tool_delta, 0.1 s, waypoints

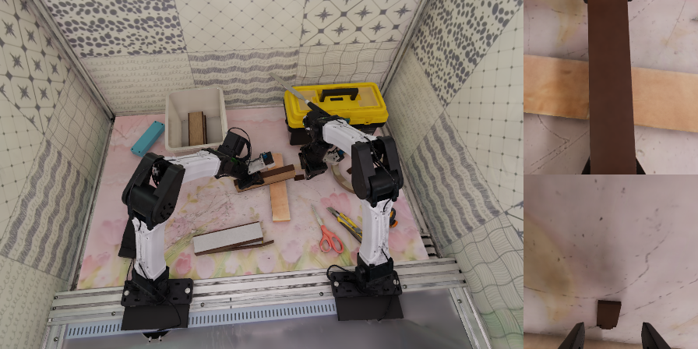R 163 881 549, -16 99 -3, 27 1 -96, 45. L -5 871 513, 63 76 14, 22 0 -98, 22. Camera 920, 0 85 52, 100 0 0

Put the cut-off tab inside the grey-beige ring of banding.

R503500502500501500501 L500500500499499499478
